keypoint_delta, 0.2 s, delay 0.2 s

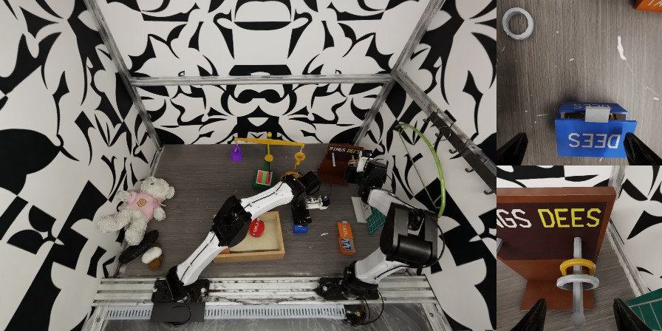R 480 753 577, 16 50 85, 98 -1 -18, 60. L 233 830 398, 36 93 0, 1 -1 -100, 88. Camera 903, 0 78 62, 100 0 0

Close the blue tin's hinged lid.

R501500513505500500496500501 L502510501498500494502499503
